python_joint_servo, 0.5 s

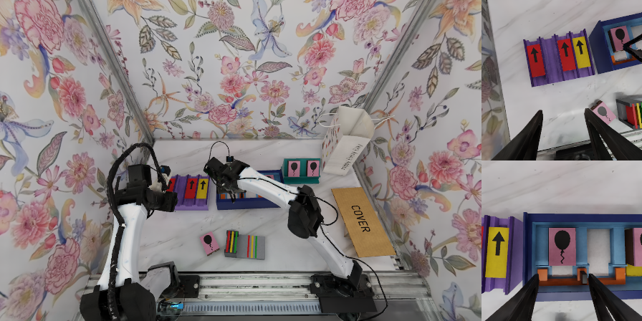R joints 55 138 130 -65 22 48, 358 94 113, 45 0 -89, 5 -100 2, 72. L joints 12 62 57 -58 10 20, 252 326 191, 48 -8 -87, -17 -98 0, 62. Camera -135 57 881, 64 0 -77, -1 -100 0
right.servo_j([0.961, 2.409, 2.272, -1.143, 0.382, 0.841])
right.gripper.move(0.072)
left.servo_j([0.205, 1.076, 0.995, -1.016, 0.178, 0.341])
left.gripper.move(0.062)

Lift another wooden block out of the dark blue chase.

right.servo_j([0.931, 2.482, 2.256, -1.031, 0.366, 0.813])
left.gripper.move(0.063)
